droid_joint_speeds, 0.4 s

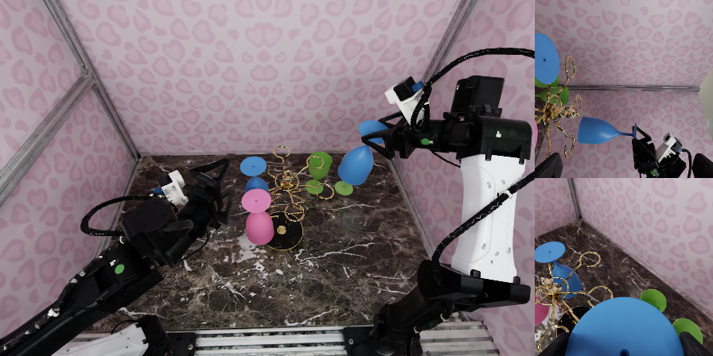R joints -12 93 129 -77 -47 -36, 360 -251 461, 64 62 -45, 71 -70 4, 74. L joints -52 51 60 -9 -22 -90, 247 87 433, 86 -51 -2, 1 -1 100, 93. Camera -102 16 858, 64 -2 -77, -3 -100 0

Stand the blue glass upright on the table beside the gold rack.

[-0.05, -0.12, -0.04, 0.27, -0.11, 0.91, 0.34, -0.09, 0.05, 0.01, 0.04, -0.15, 0.00, 0.00]
